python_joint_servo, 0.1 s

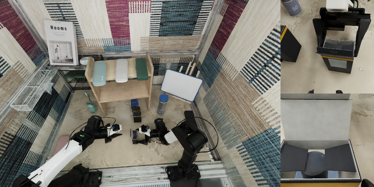R joints 29 102 24 49 -57 -27, 224 -28 68, 2 96 -26, 100 -1 2, 78. L joints -26 61 39 -21 38 43, 216 83 165, 23 -80 -55, -97 -16 -16, 22. Camera -83 -31 900, 64 -4 -77, -6 -100 0
right.servo_j([0.501, 1.777, 0.421, 0.848, -1.003, -0.478])
right.gripper.move(0.078)
left.servo_j([-0.446, 1.063, 0.673, -0.372, 0.662, 0.752])
left.gripper.move(0.022)

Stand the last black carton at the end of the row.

right.servo_j([0.524, 1.840, 0.412, 0.962, -0.989, -0.430])
right.gripper.move(0.079)
